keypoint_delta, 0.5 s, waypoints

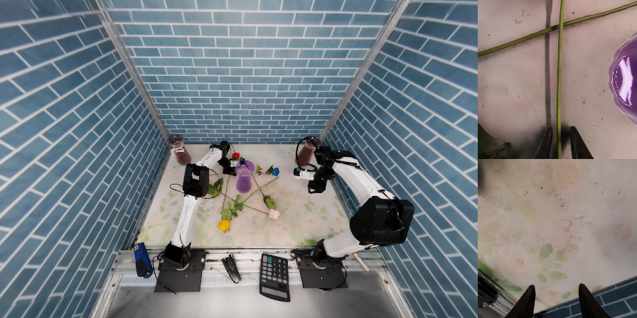R 380 651 350, 0 100 0, 49 0 87, 43. L -23 787 530, 48 87 -7, 2 -10 -100, 18. Camera 803, 1 77 64, 100 -1 0

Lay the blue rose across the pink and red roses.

R500500500497500496502500504 L501496501500500495500500511
